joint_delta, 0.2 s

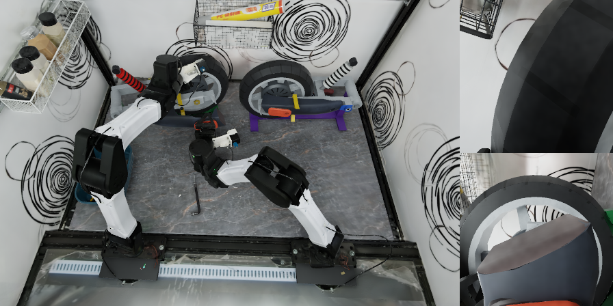R joints 58 132 77 53 60 91, 412 83 149, 100 -3 -1, -1 -2 -100, 56. L joints -16 107 84 3 -14 62, 560 183 259, 94 -3 -33, -32 -38 -87, 61. Camera -130 -11 886, 49 2 -87, 3 -100 0

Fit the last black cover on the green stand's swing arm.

R491516537486475500459 L501501489483490488460
